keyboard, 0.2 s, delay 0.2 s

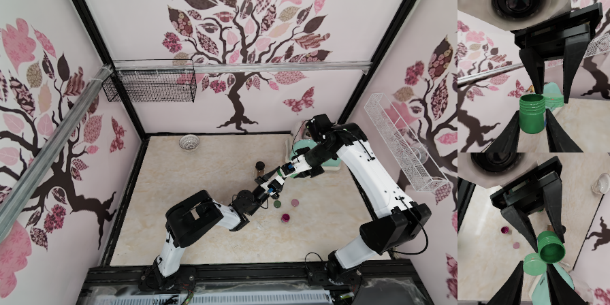R 231 622 419, -38 92 11, -39 -27 88, 34. L 188 640 429, 71 -31 64, 70 36 -61, 32. Camera 890, -1 77 64, 100 1 0

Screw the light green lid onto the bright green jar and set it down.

R> a1 x14 L> a1 f4 s1 x12
